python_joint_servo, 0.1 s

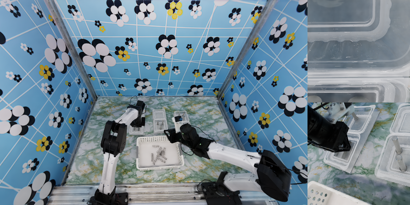R joints 42 75 39 7 3 33, 303 -46 169, 68 54 -49, 33 -83 -45, 30. L joints -22 132 105 -54 -2 -15, 445 136 24, 14 -1 -99, -12 -99 0, 10. Camera -74 84 878, 66 -7 -75, -10 -99 1
right.servo_j([0.739, 1.318, 0.678, 0.130, 0.054, 0.568])
right.gripper.move(0.030)
left.servo_j([-0.378, 2.304, 1.833, -0.949, -0.034, -0.253])
left.gripper.move(0.010)

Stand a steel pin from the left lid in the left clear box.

right.gripper.move(0.031)
left.servo_j([-0.377, 2.186, 1.828, -0.954, -0.035, -0.252])
left.gripper.move(0.000)
